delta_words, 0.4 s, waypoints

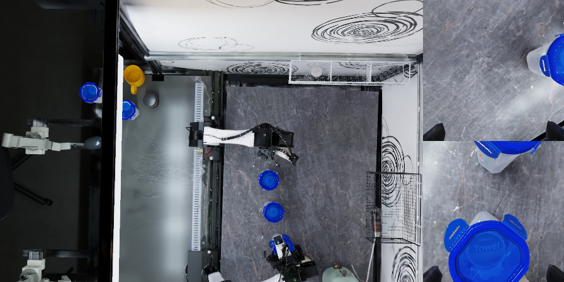R 281 1836 -420, -1 94 33, 92 -12 38, 93. L 242 1784 5, 30 93 -20, -57 1 -82, 94. Camera 2016, -1 100 2, 100 1 0

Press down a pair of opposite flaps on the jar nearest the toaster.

R left 7 up 6 near 16 tipnear 7 cw 20 tipleft 2 open 1 L left 4 up 2 near 5 tipnear 1 cw 1 open 1
